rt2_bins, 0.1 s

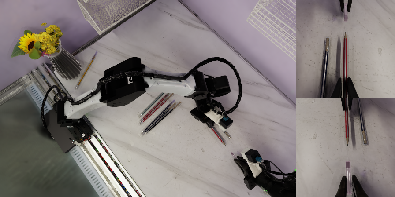R 394 -231 29, 5 70 -71, 100 -9 -2, 10. L 409 -66 31, -8 -69 -72, -100 9 2, 5. Camera 139 -3 779, 19 23 -96, 77 -64 0

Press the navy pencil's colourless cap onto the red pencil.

0 128 128 128 128 128 128 255 128 128 128 128 128 128 255
